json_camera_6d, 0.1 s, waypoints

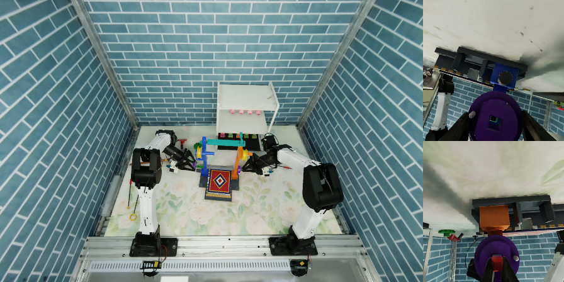R 172 149 915, -71 42 56, -8 75 -66, 10. L -95 133 934, 76 57 30, 8 -54 84, 57. Camera 892, 0 -63 -78
{"right": {"position": [0.172, 0.149, 0.915], "rotation": [0.699, 0.515, 0.496, -0.082, 0.747, -0.660], "gripper": 0.010}, "left": {"position": [-0.095, 0.133, 0.934], "rotation": [-0.642, 0.617, 0.456, 0.075, -0.541, 0.837], "gripper": 0.057}}

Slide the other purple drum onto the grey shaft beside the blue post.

{"right": {"position": [0.172, 0.149, 0.915], "rotation": [0.700, 0.520, 0.490, -0.085, 0.741, -0.666], "gripper": 0.000}, "left": {"position": [-0.086, 0.133, 0.933], "rotation": [-0.642, 0.625, 0.444, 0.069, -0.530, 0.845], "gripper": 0.016}}
